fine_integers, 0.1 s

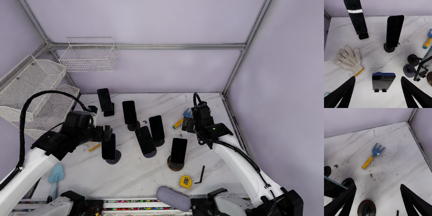R 333 -242 192, 67 -7 -74, -17 -98 -6, 93. L 292 220 211, 65 -10 -75, -10 -99 4, 93. Camera -57 -62 795, 64 -1 -77, -1 -100 1
33315,-24155,19217,29132,-2801,11325,9260,29176,22027,21126,28749,-1256,10708,9260

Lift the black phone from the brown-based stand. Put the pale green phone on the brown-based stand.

27615,-21597,20644,30514,-3134,6867,9260,26290,20187,20834,29585,-1155,10089,9260
